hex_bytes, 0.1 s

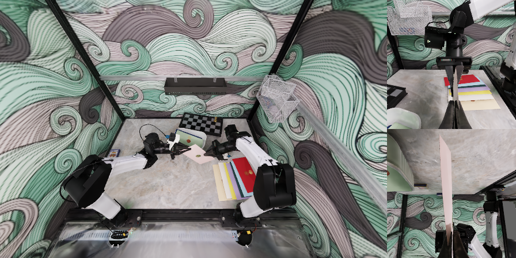R 71 627 344, -81 58 -1, 1 0 -100, 2. L -25 562 343, 100 1 1, 1 -1 -100, 2. Camera 801, 0 76 65, 100 0 0

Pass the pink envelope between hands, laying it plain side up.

7FC8037FC7F97FF807FFF8068077ED7F2804810FFF
